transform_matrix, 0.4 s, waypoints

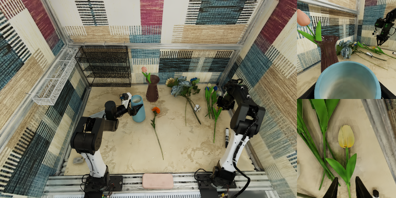R 436 -458 76, 13 -8 -99, -50 -87 0, 28. L 423 126 189, 57 -82 0, -82 -57 1, 77. Camera -115 65 884, 62 -1 -78, -2 -100 0
right matrix: 0.856 -0.499 0.133 0.436 -0.493 -0.867 -0.076 -0.458 0.153 0.000 -0.988 0.076; gripper: 0.028
left matrix: 0.011 -0.823 0.568 0.423 0.010 -0.568 -0.823 0.126 1.000 0.015 0.002 0.189; gripper: 0.077

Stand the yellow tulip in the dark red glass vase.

right matrix: 0.875 -0.466 0.135 0.454 -0.461 -0.885 -0.065 -0.470 0.150 -0.006 -0.989 0.034; gripper: 0.023
left matrix: 0.010 -0.823 0.568 0.422 0.010 -0.568 -0.823 0.126 1.000 0.014 0.003 0.189; gripper: 0.035
